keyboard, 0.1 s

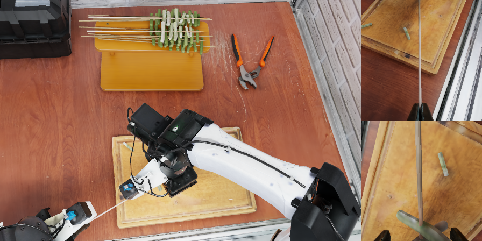R 48 767 200, -4 100 -5, -54 2 84, 59. L -129 763 89, 61 69 39, 54 0 -84, 1. Camera 872, 9 91 40, 99 -10 0

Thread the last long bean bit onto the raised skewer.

R> d3 r6 w2 L> x1
